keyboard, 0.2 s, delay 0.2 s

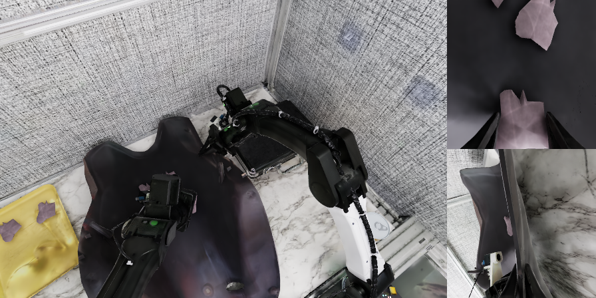R -68 640 381, -78 57 -26, 61 79 -9, 7. L -106 675 244, 18 81 56, 25 -59 77, 50. Camera 752, -1 85 53, 100 1 0

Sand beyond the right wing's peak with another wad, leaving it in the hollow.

R> f1 w1 x6 L> d12 r24 w8 i3 e3 j1 x40
